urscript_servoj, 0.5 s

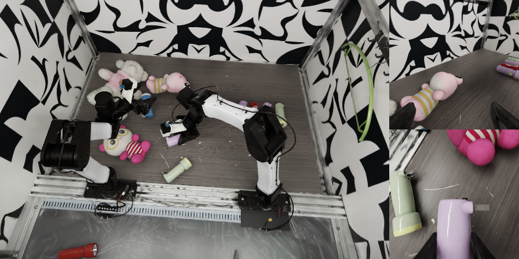R joints 48 112 85 -53 -31 -67, 210 52 87, -28 45 -85, 88 47 -4, 36. L joints 1 86 25 57 43 3, 370 195 176, 74 -67 -7, -67 -74 1, 86. Camera -186 -24 918, 47 1 -88, 7 -100 2
servoj([0.8418, 1.9590, 1.4844, -0.9197, -0.5356, -1.1674]) # right
rq_move(151) # right
servoj([0.0149, 1.4973, 0.4302, 1.0011, 0.7508, 0.0480]) # left
rq_move(3) # left

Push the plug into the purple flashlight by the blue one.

servoj([0.3623, 1.8221, 1.3402, -0.9559, -0.8198, -1.3835]) # right
rq_move(204) # right
servoj([-0.4119, 1.7055, 0.5854, 0.9480, 0.8468, 0.0441]) # left
rq_move(0) # left
